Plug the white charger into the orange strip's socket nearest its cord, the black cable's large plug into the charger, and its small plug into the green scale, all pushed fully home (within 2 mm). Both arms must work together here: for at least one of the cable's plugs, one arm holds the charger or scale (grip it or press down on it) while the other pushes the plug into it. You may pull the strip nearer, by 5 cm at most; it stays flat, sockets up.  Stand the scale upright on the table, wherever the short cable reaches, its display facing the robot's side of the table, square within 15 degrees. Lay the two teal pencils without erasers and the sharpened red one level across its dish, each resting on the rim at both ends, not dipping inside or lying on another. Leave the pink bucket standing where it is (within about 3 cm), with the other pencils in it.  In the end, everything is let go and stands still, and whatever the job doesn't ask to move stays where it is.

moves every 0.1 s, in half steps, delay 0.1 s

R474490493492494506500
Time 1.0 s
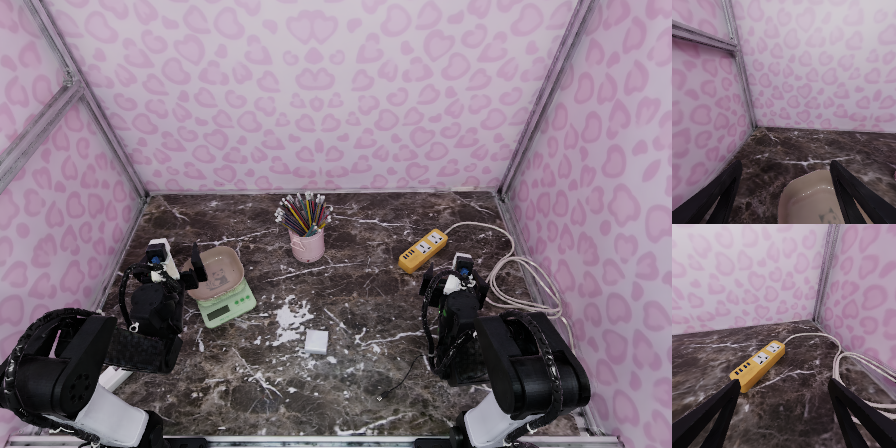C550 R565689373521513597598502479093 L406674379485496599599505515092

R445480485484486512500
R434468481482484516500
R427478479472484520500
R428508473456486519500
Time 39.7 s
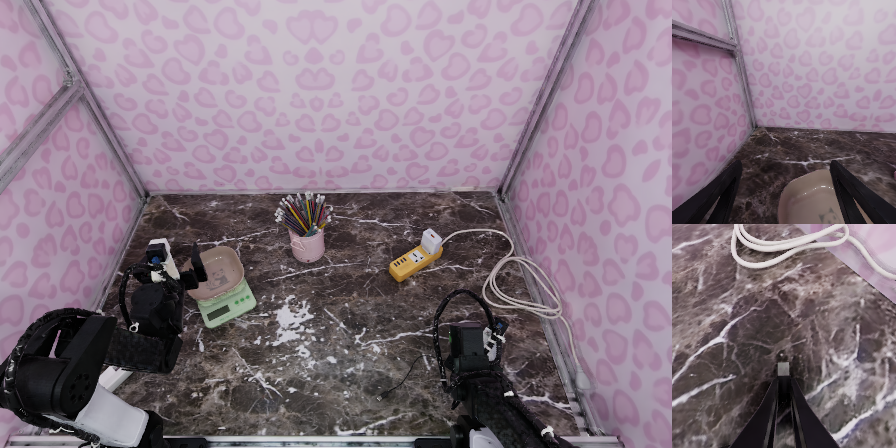C550 R579719333543574552577500437013 L406674379485496599599505515092

R500500500500500500488
R498470504497492492490
R496442511490484485490
R495422517489478480490
R496410521480472475490
R497416510469468471490
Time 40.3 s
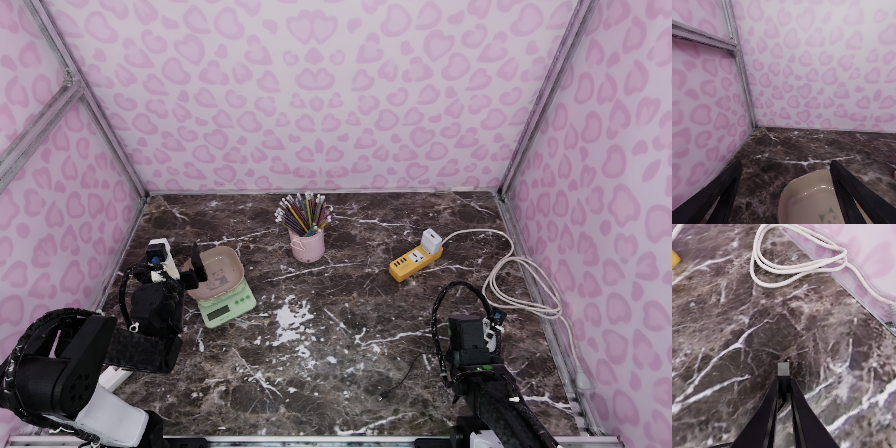C550 R578710336543572555581496442013 L406674379485496599599505515092

R496422508461464467490
R495422509457462465490
R494426515457462465490
R492426519459460464490
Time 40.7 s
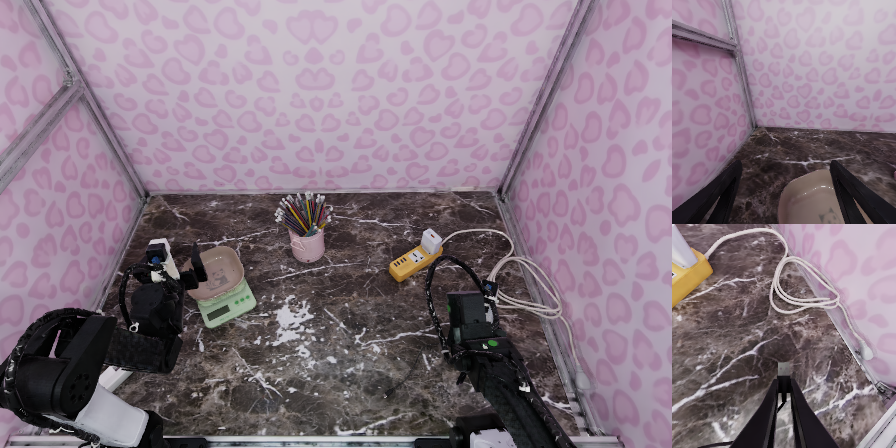C550 R576696340544572554588479457013 L406674379485496599599505515092

R496446511469470474490
R494450515470468472490
R493456521469466471490
R490456533467462468490 L503506490490508510500
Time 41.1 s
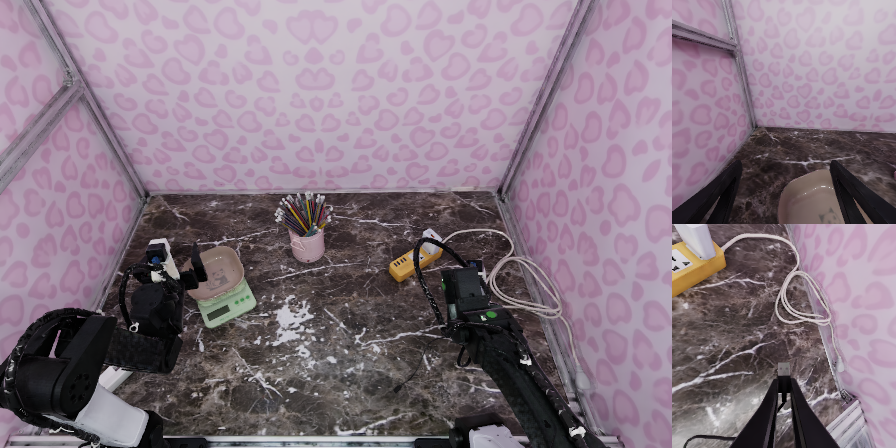C550 R574688344546574550589462475013 L406674379485496599599505515092

R488456540468460466490 L505510481481516521500
R488462540467458465490 L513512474472524530500
R488466540465458466490 L519518475467530536500
R490468541465458466490 L527532479460534539500
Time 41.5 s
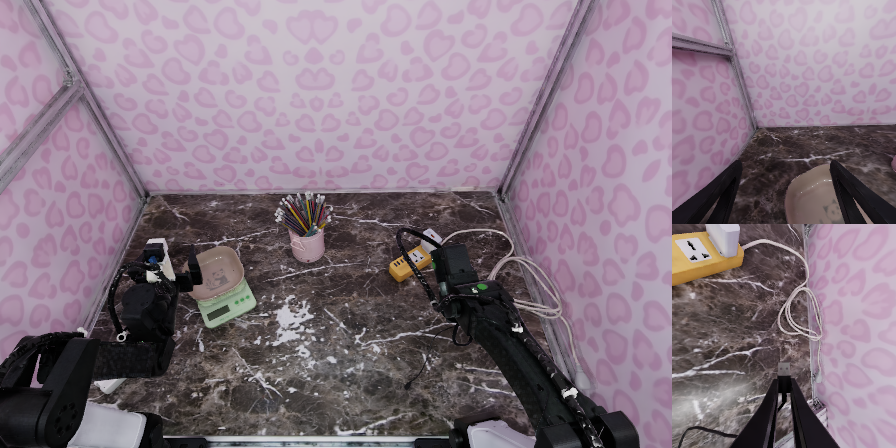C550 R572683351547574548585447499013 L406671377490499599599513510092

R489468544465458466490 L529542482457536542500
R486470544465458466490 L531542481455536540500
R486474544465458466490 L529538479457536539500
R486478544465458466490 L527536476457536539500
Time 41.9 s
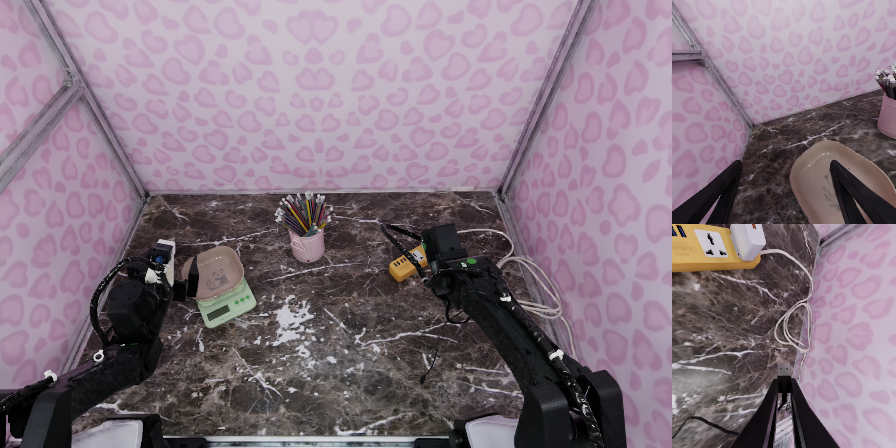C550 R570680358549574546574436523013 L409673374503515599595532493092

R488482546465458466490 L526538472457536539500
R486484547464458467490 L526538472457536539500
R486486550464458467490 L526536469459536538500
R483490552464458467490 L525532467460536537500
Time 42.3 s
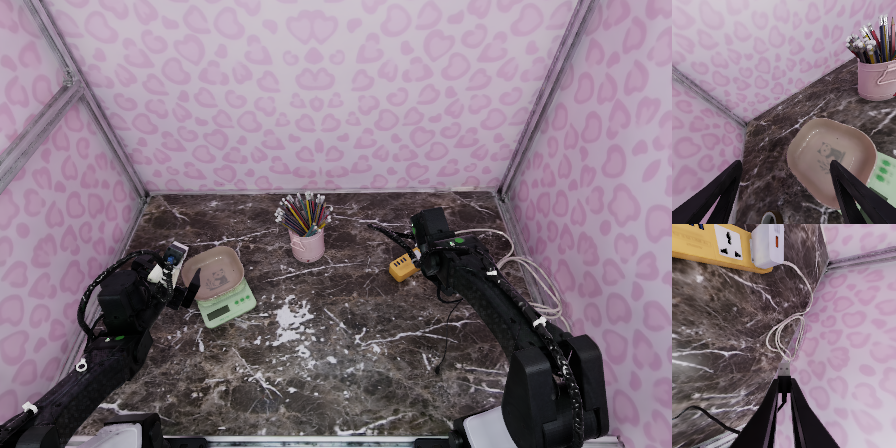C550 R567678366551573545557432546013 L412677371513534593585545472092

R483492552463458466490 L523530464460536537500
R481496556463458466490 L523530464462534535500
R482498558463458466490 L523532464462534535500
R482500561461458467490 L523532464462534535500
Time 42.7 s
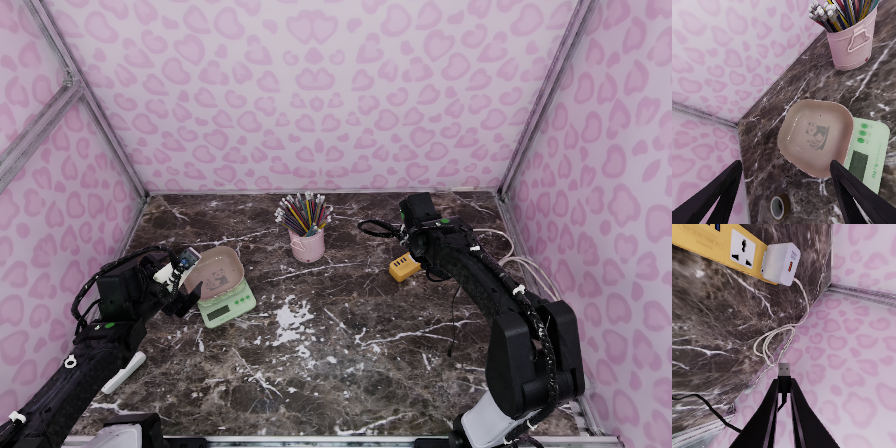C550 R564678376554572544533434568013 L415681367518555582568553450092

R482502561461458467490 L520530464460534537500
R482504561461458467490 L519528462461534538500
R481508556460458465490 L514524463463532540500
R483510552458458467490 L511526463463532540490
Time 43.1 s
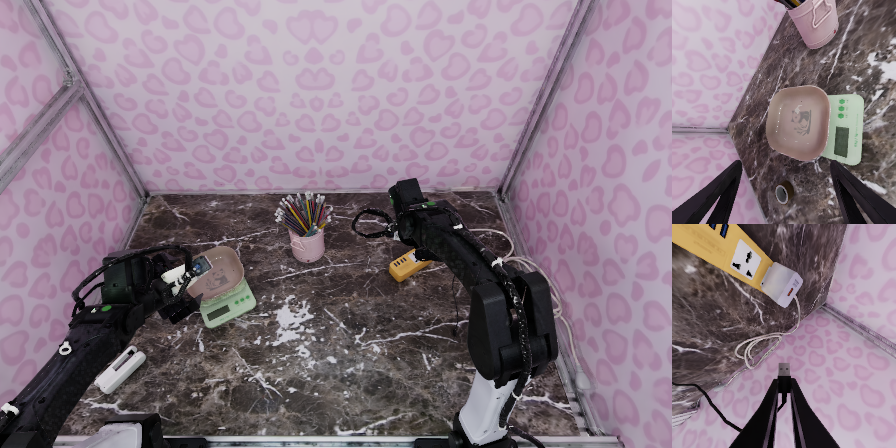C550 R562679385555571543513441580013 L418684364519569570552554433092

R483512549457458465490 L508528465463532540490
R485512542457458465490 L505532468464532539483
R486514537457458465490 L505534471464532539488
R489520532457460465490 L502544483464530539460
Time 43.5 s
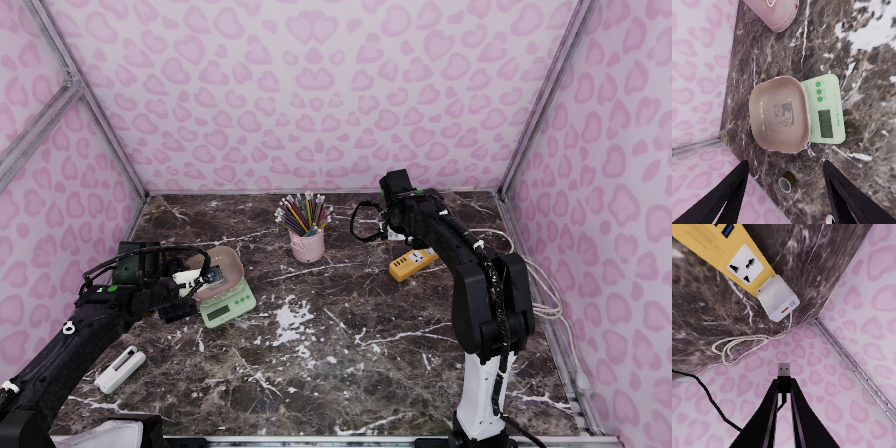C550 R559681393557570543490455588013 L420688360515582555530549418075

R491522527460464468490 L501546494467528536465
R493520521466470473490 L497540500474522528481
R492520519467470475490 L496522495484516518500
R492520519470472475490 L496504495493510511500
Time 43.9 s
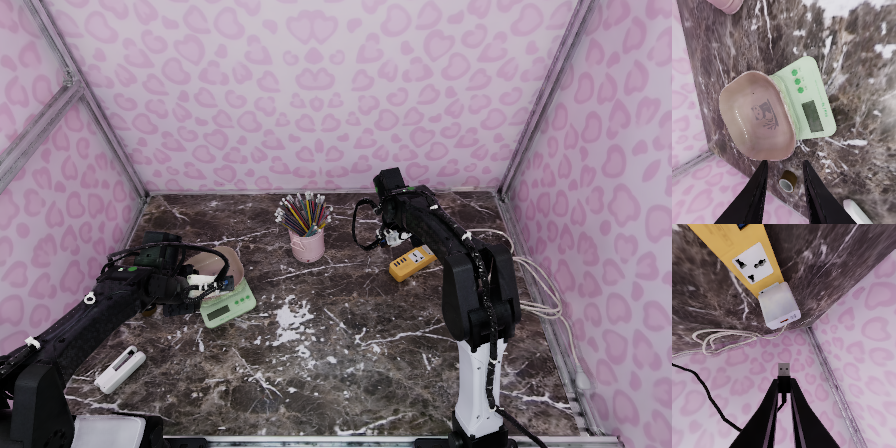C550 R558684397560569541471471591013 L421696360508591540513539409037

R491520520473474478490 L499494496497506505500
R492518519478478482490 L502494496497504502500
R494518515479480483490 L502494496
R494516512479482483490 L502494496
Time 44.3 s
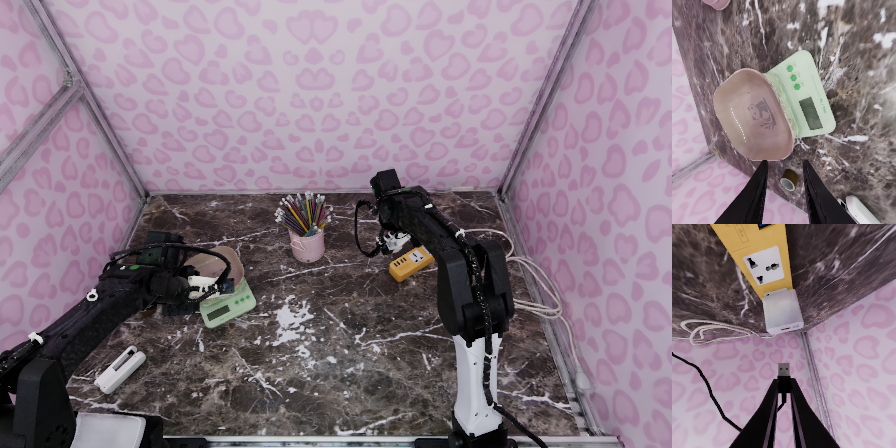C550 R558686399561568541459483590013 L420697360506592539510538408037

R493518513478482482490 L503496498
R492522512476480483490 L502500496
R493520508480484485490 L502502496
R497514505484488490490
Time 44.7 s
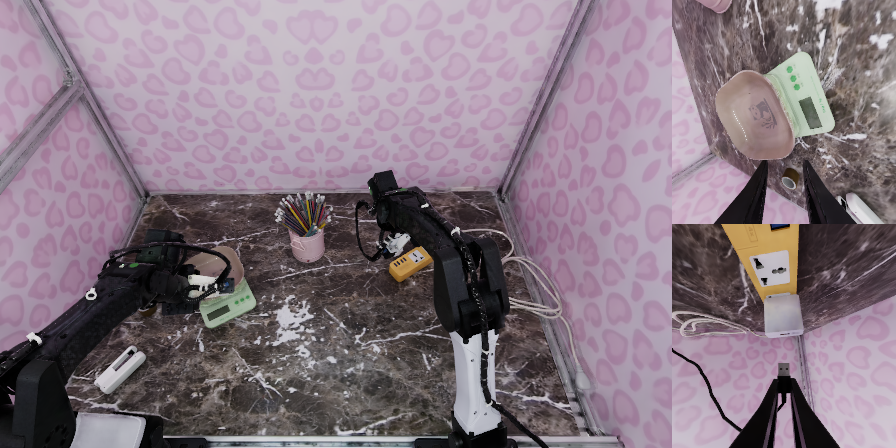C550 R557688401562567540451494587013 L420696359506592538508537408037

R497510502488492492490
R497510502491494495490
R497510502491496495490
R497510502493496495490
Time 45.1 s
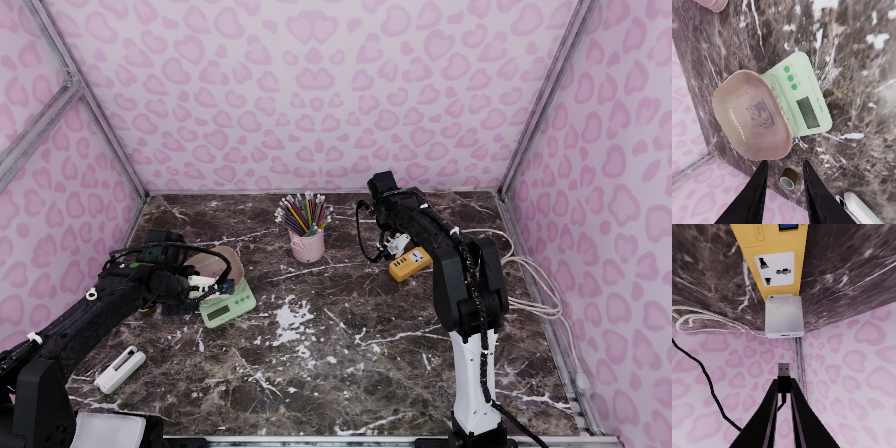C550 R557688401562567540449496586013 L420696359506593537508537407037

R498510501493498495490
R500506497495498497490
hold
hold
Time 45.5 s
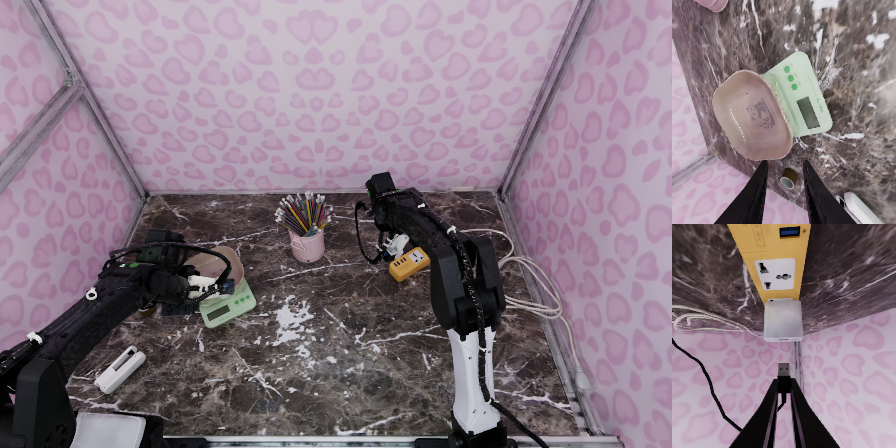C550 R557690401563567540448499585013 L421696359506593537508537407037

hold
hold
hold
hold
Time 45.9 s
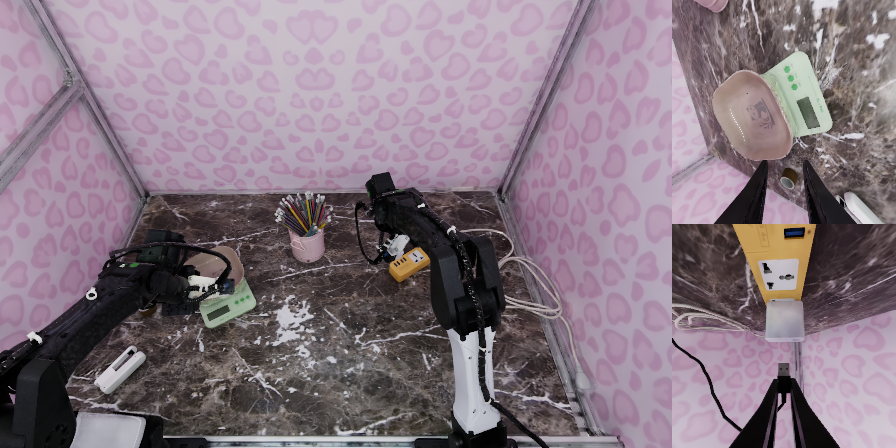C550 R557690401563567539447500585013 L421696359506593537508537407037

hold
R515510506500498500490 L501520504
R529520510 L503538508498498501500
R530522512500496500490 L503542508
R523528510 L503548500
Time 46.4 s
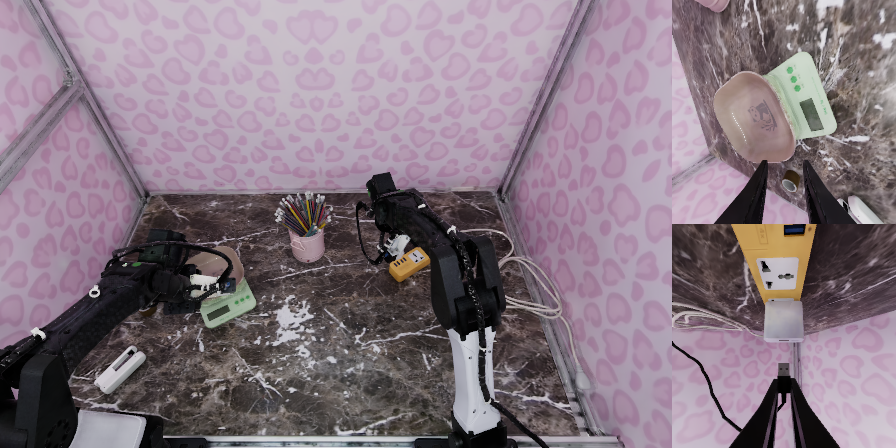C550 R558691402563566540446501584013 L421698361506592538508537407037

R510526510500496503490 L500544500
R500524510502494503490 L501540502
R499526506501496504490 L500534500
R497524502 L500530497
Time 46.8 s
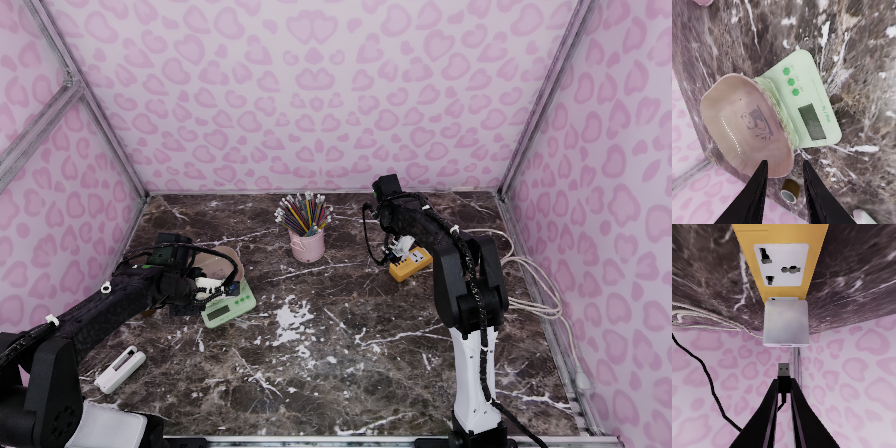C550 R560693403564566541445501584014 L422703362506593537507537407037

R498518504 L500528497499494498500
R498520504 L500532497498494497500
R498522504 L499534496496496498500
R497524502501498504490 L499534496496496498500
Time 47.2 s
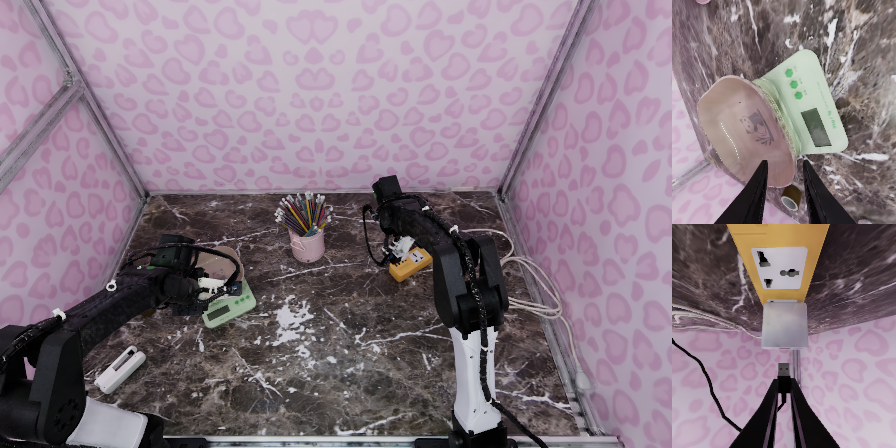C550 R560693403563565541445501583014 L422705364506592538508537408037

R497522502 L499528493
R498522501 L500522490
R500520500 L498518488
R499520498 L499516486
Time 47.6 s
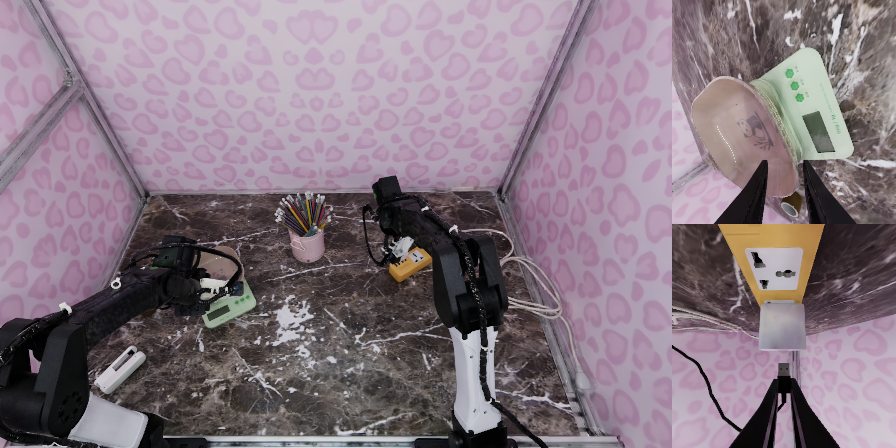C550 R560694404563565542445500583014 L422707364506592538508538408037

R499516498 L499518486496496498500
R500510500 L498518484496496498500
R501506502 L497514487
R503504500 L499506493
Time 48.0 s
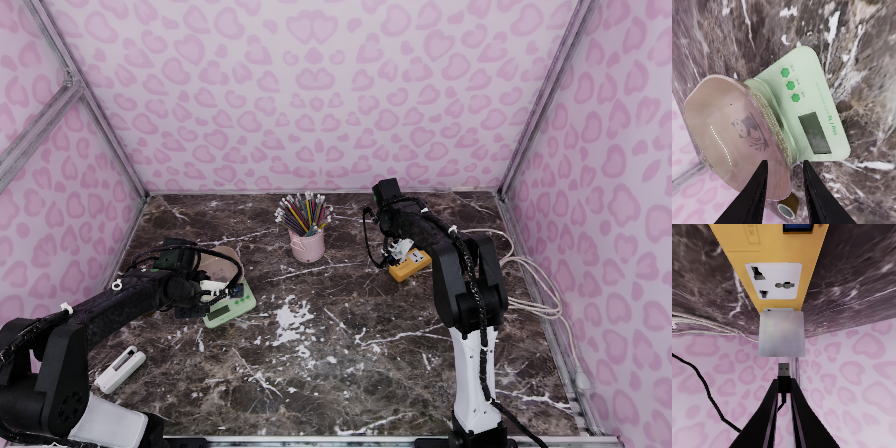C550 R560695404562566542444499583014 L422709363506593537509536407037

hold
hold
hold
hold
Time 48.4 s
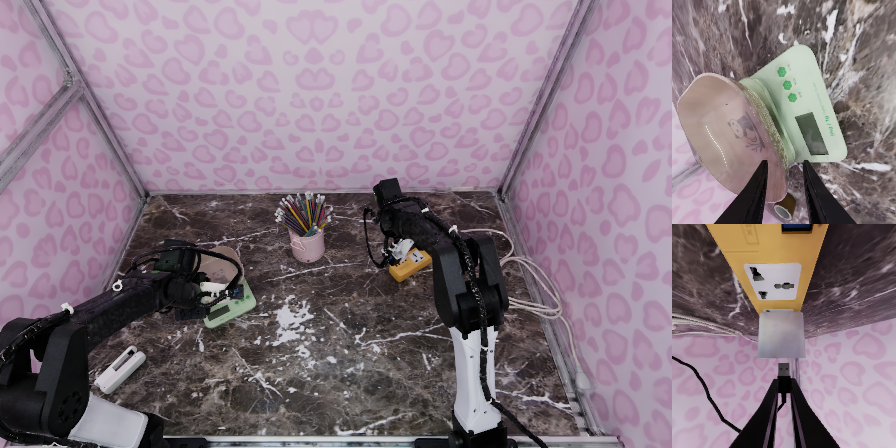C550 R560696404562566542444499583014 L422709363506593537510536407037

R503502498
R506504495
R505504496
hold
R500494500
R499494498
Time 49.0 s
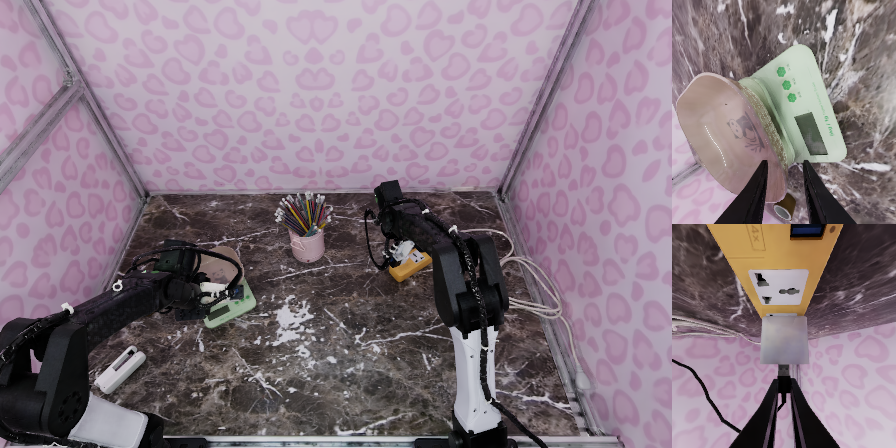C550 R561697403562567542444500583014 L422709363506593537510536407037

R499494498
R499494498
R500494497
R500494500
R499494498
R500494497
R500494497
R502494499
R502494499
R500498497
R500502497
R498518494496500501490
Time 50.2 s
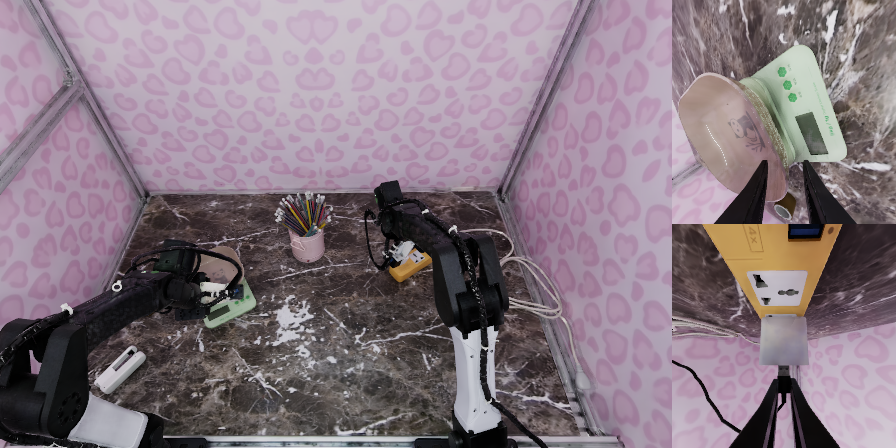C550 R561698403562567542444500583014 L422709363506593537510536407037

R497530492494498502490
R494538489490498503490
R493546485485496504490
R492554483482496506490
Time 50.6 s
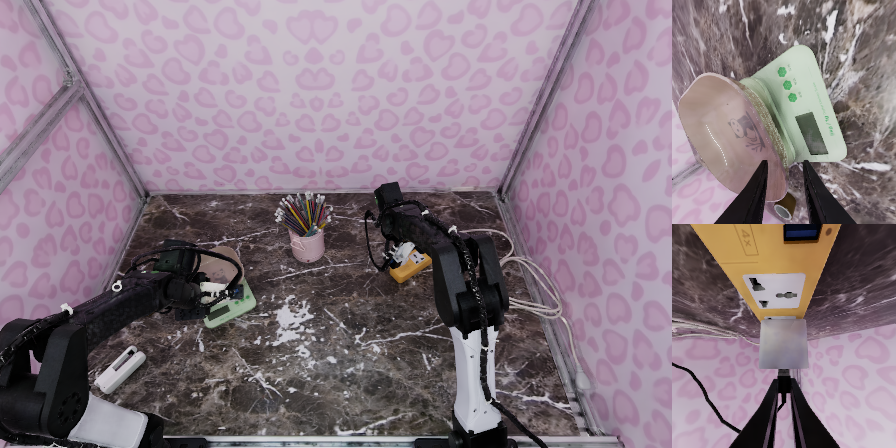C550 R561698403562566542444500583014 L422709363506593537510536407037

R492562481479496506490
R492562481479496506490
R491562479479496506490
R491562479479496506490
R491562479479496506490
R494544487485498504490
R497526492494498502490
R499512498498500501490
R500500503503500500490
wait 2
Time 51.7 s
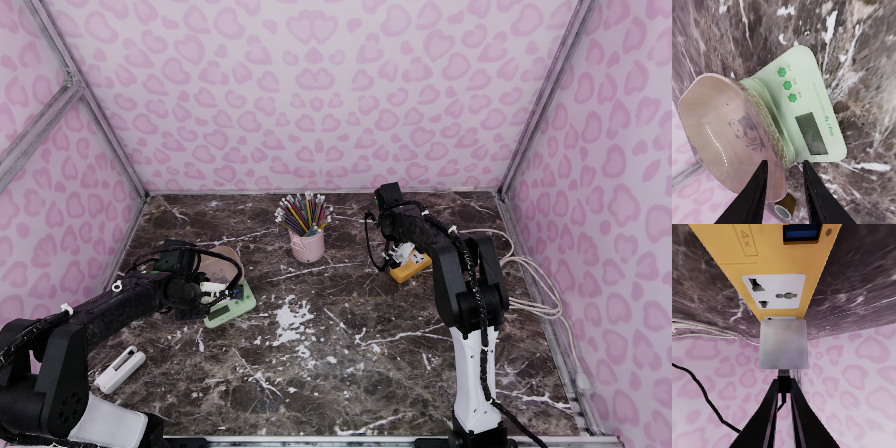C550 R561698403562566542444499583014 L422709363506593537510536407037

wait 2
R498520494494498502490
R498536488488498504490
R498548484484498505490
R495558481479496506490
R493568478477496506490
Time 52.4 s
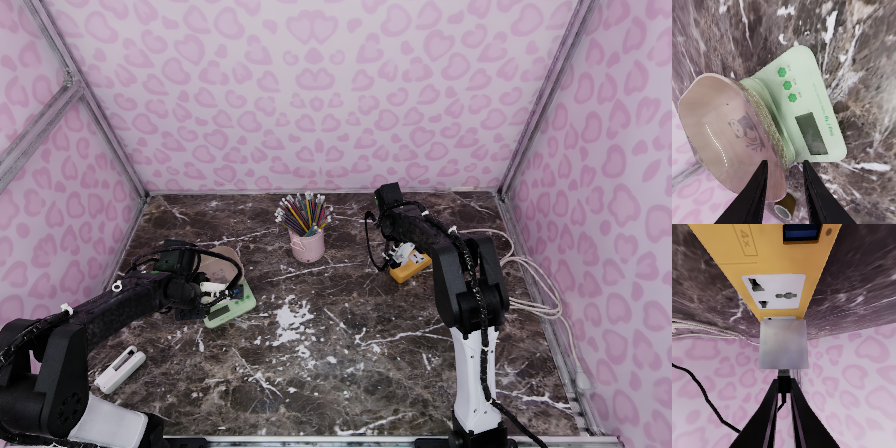C550 R561698403562566542444499583013 L422709363506593537510536407037

R493576475473496508490
R492578473473496508490
R492580473472496510490
R492580473472496507490
R492580473472496507490
R495556481479498506490
R498534491488498504490
R499520496494500502490
R501506502498500501490
R501506502
R501506502
R500508500
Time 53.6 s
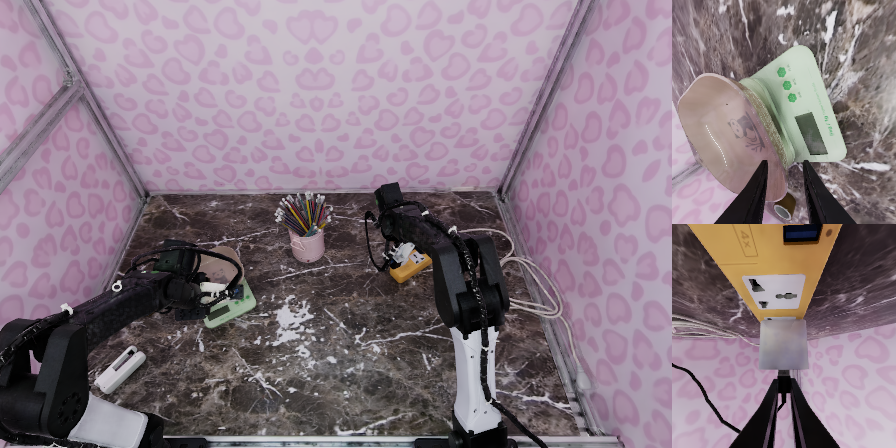C550 R561698403562566542444499583013 L422709363506593537510536407037

R500508500
R500508500
R500508500
R501506502
R501506502
R501506502
R501506502
R501506502
R500506500
R500506500
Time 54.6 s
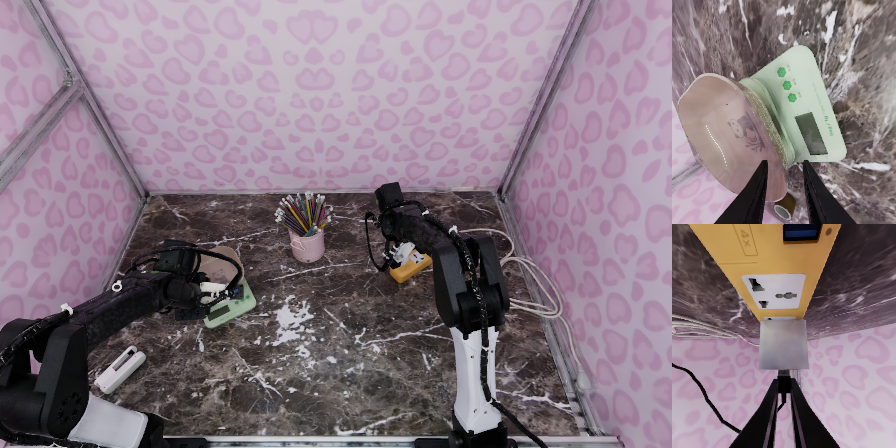C550 R561698403562566542444499583013 L422709363506593537510536407037

R500506500
R500506500
R499522496496500501490
R497538490491500502490
R495556484485498504490
R493576478478496505490
R492584473475496507490
R492588471474496506490
R491586466472496507490
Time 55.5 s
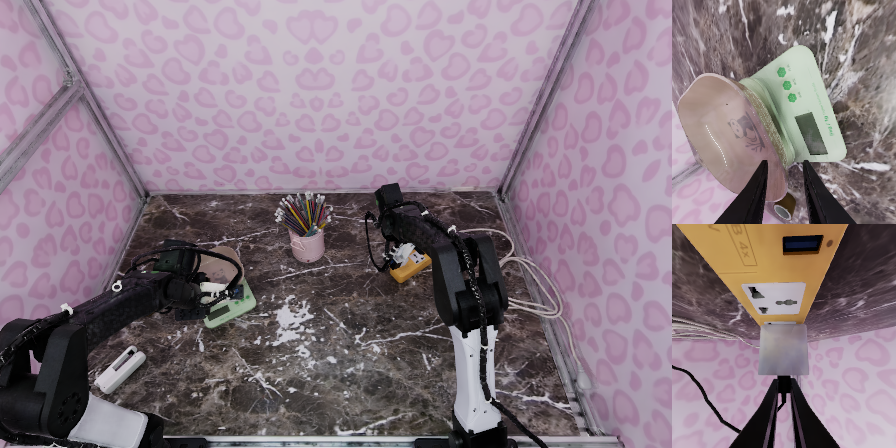C550 R561699403562567542444500583013 L422709363506593537510536407037

R491588466472496507490
R491588466472496507490
R491588466472496507490
R491588466472496507490
R491588466472496507490
R494552479484498505490
R498518491494500502490
R499506496498500501490
R499494498501502502490
R499496498
R500496497
hold
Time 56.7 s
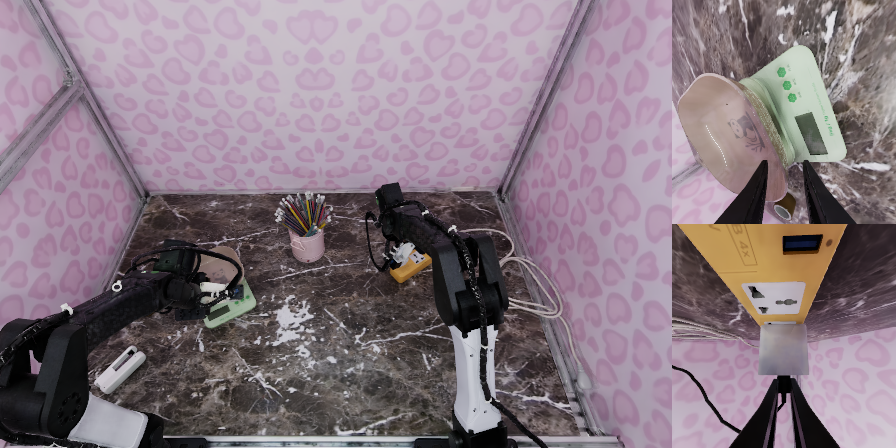C550 R561699404561567542444500583013 L422709363506593537510536407037

hold
R499496498
R499496498
hold
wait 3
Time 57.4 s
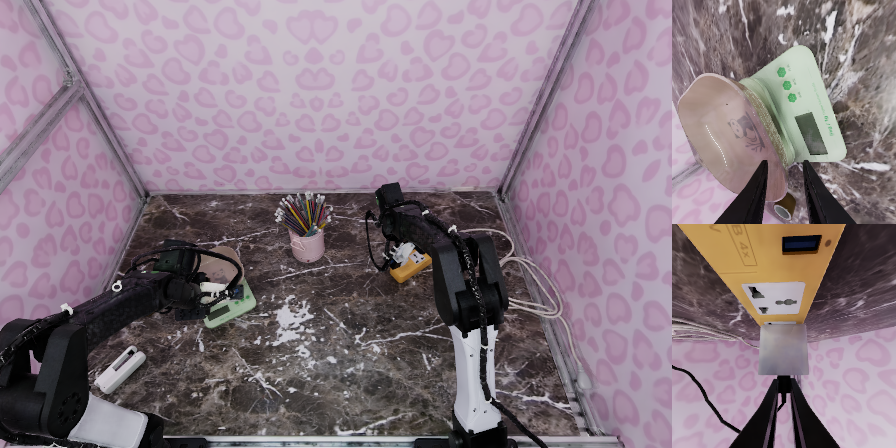C550 R561699403561567541444499583013 L422709363506593537510536407037

hold
R500498500500500497516 L500500500500500500463
R500498500500500497516 L500500500500500500463
R500496500500500497514 L500500500500500500485
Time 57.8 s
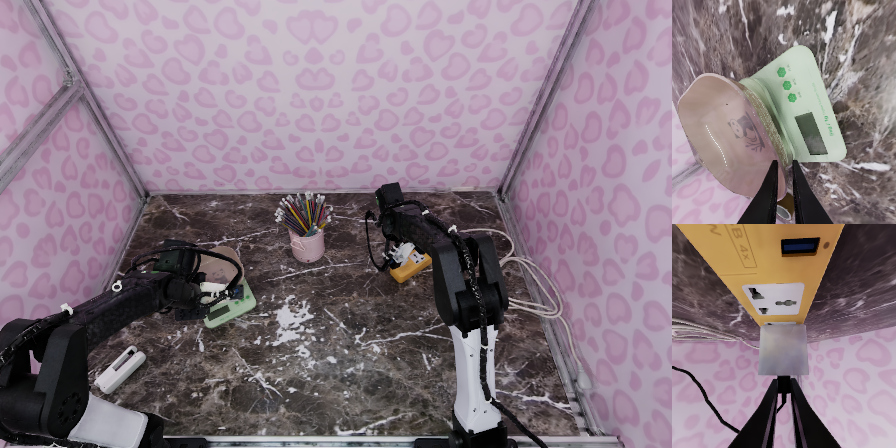C550 R561700403561568541445500583021 L422709363506593537510536407010

R501490504
R501490504
R502490506
R485478497515510506500
R466466486526520513500
R462458481535528518500
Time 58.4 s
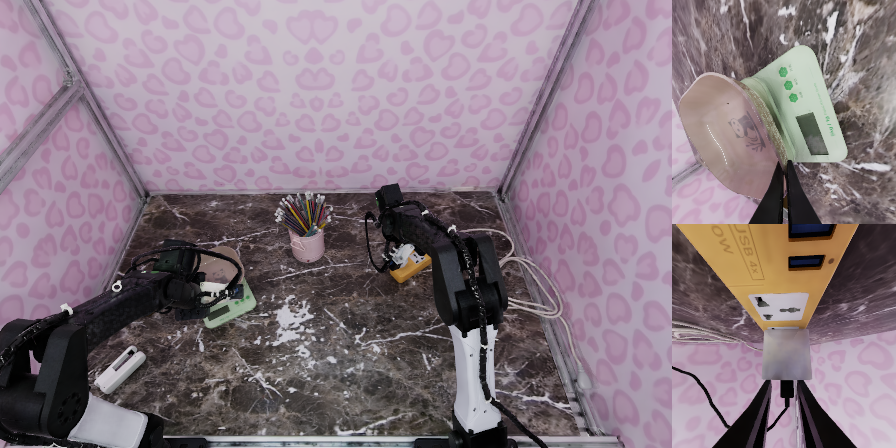C550 R560700402561568540448497585028 L422709363506593537510536407005

R458448480543532522500
R473448478547536524500
R488446479553540525500
R501446479555540525500
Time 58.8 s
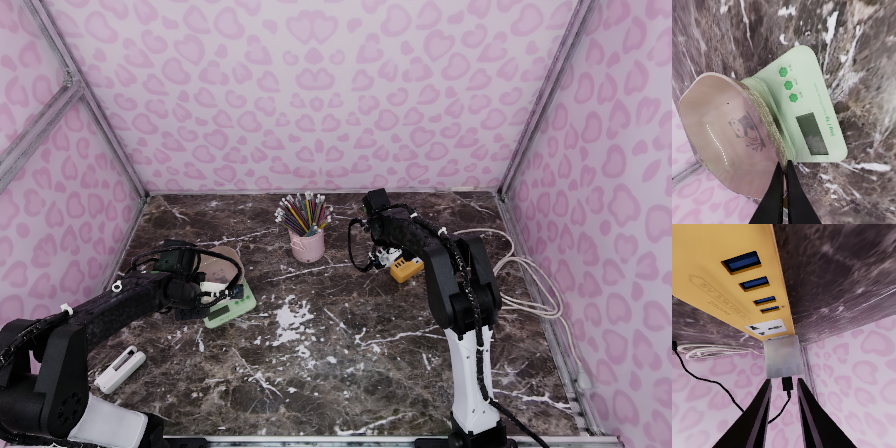C550 R554701399560569540459483590028 L422709363506593537510536407005

R502446480555538525500
R503448485558538525500
R503448488560538527500
R502450486562538527500
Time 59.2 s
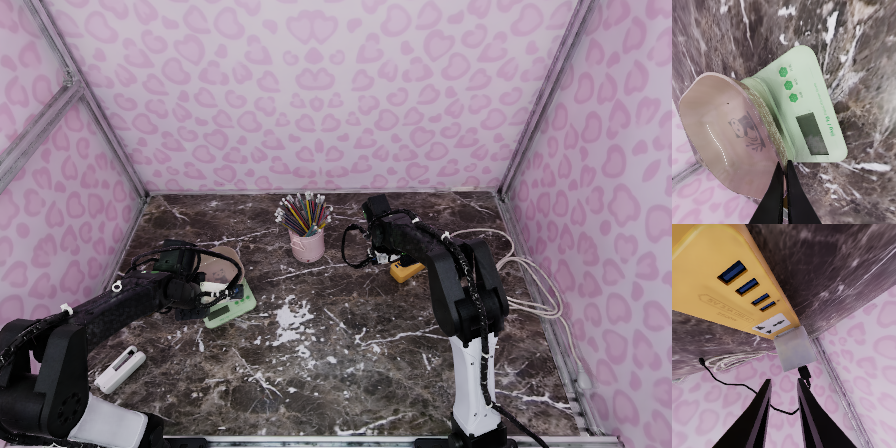C550 R554700394561567542481462590028 L422709363506593537510536407005

R503450485564538529500
R503450485564536529500
R504450486564536529500
R507450487565536530500
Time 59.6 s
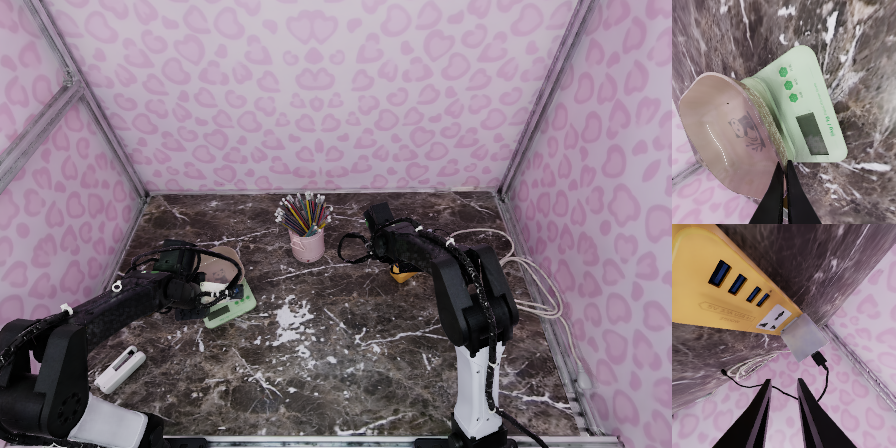C550 R555700390561566544498445584028 L422709363506593537510536407005

R507450487565536530500
R506452485563536532500
R507452487563536532500
R507454487565536533500
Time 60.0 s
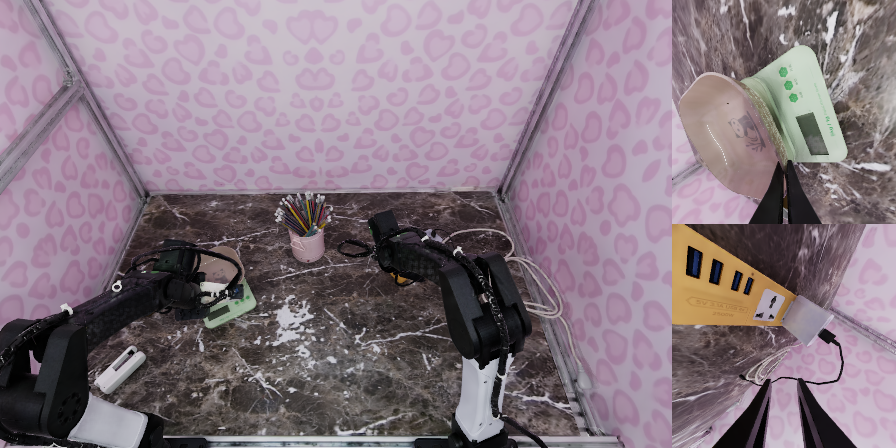C550 R557699386561563547519431569028 L422709363506593537510536407005

R507454487563536532500
R507454489562534530500 L509472498500502500497
R505454493561532528500 L518444496503504500497
R503456495555526525500 L522428498504506499497
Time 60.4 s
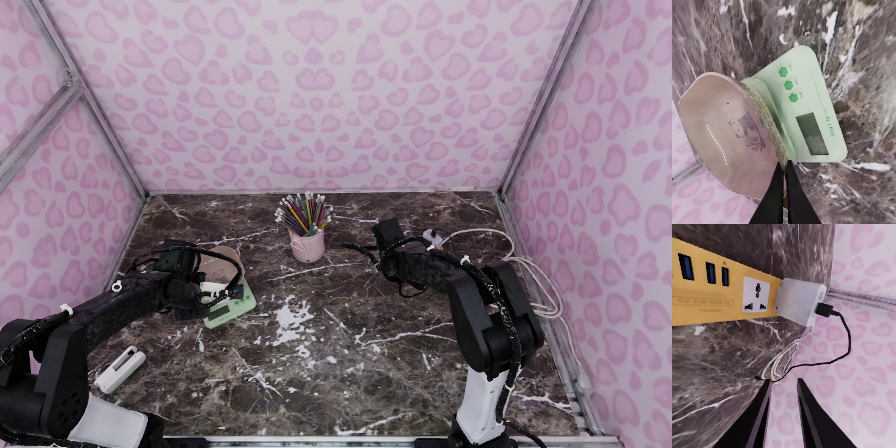C550 R559698382562561549537422550028 L422708362506593536510535407005

R505458496554526526500 L548434500507516499497
R505458496554526526500 L570442511513526497497
R504456499551524523500 L572450520518526496497
R504458499551524523500 L577458523518528494497
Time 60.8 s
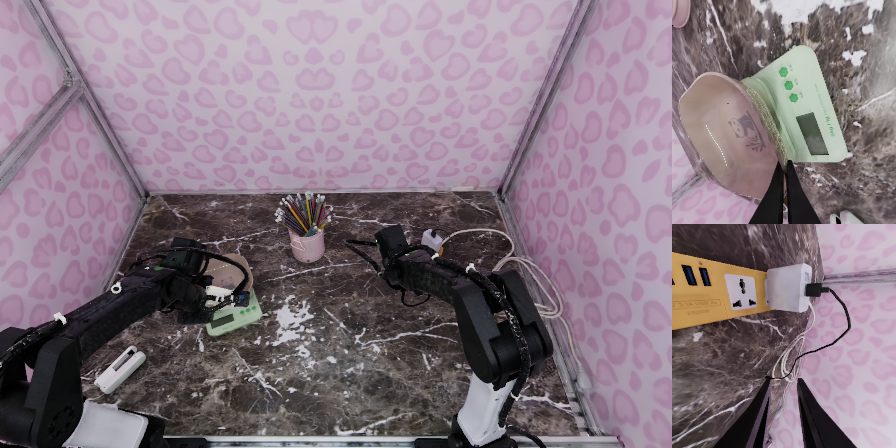C550 R560698379562559552551420531028 L430705355508596528497528404005

R506460498553526525500 L582462527517528492497
R506462498549522523500 L580462531517526492497
R507462499549522523500 L592464532518526491497
R507462499551524523500 L596466531517526489497
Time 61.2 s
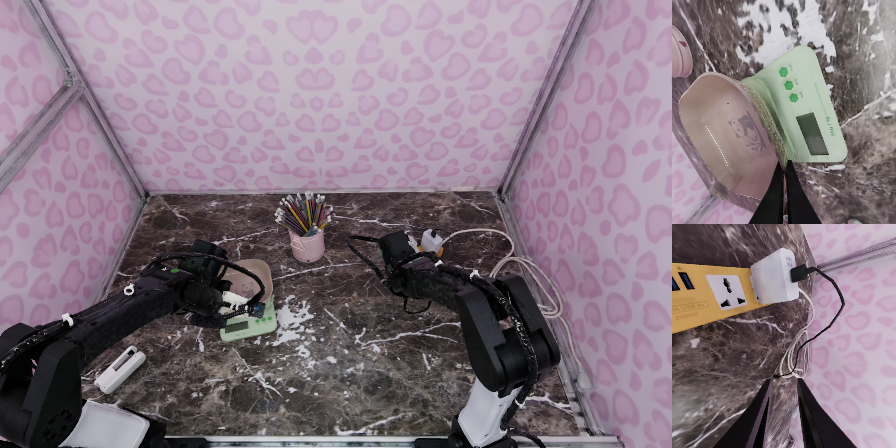C550 R561698377562558553559421517028 L439705353512596526484528405005

R508464501551524523500 L599468531517524489497
R512466498551524523500 L605464536518520491497
R513468500553526525500 L611462540520516489497
R513468500553526525500 L609462541520512489497
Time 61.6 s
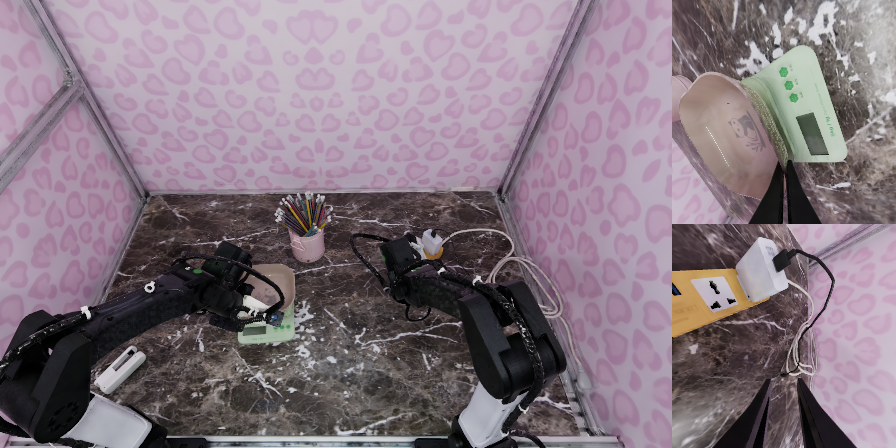C550 R563700374562556555567426499028 L454705350516596523467527409005

R512468503553526525500 L609464544520506489497
R514470502553524525500 L607464548520500489497
R516470500553524525500 L607464548518498488497
R516470500553526525500 L609464551518496488497
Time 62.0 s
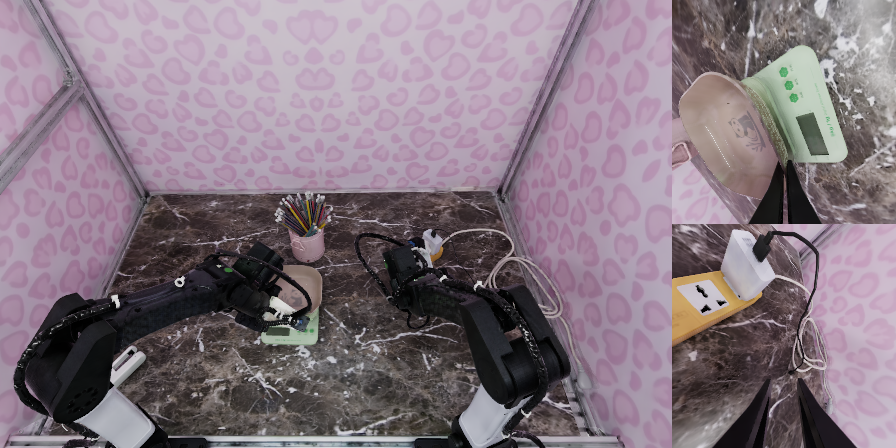C550 R564701372563554556572432485028 L466705350518596522460527412005

R515470503554526526500 L609466554518494488497
R515472503553526525500 L606468554516494488497
R517474502554526526500 L602470562516494488497
R515476503554526526500 L600470569516492488497
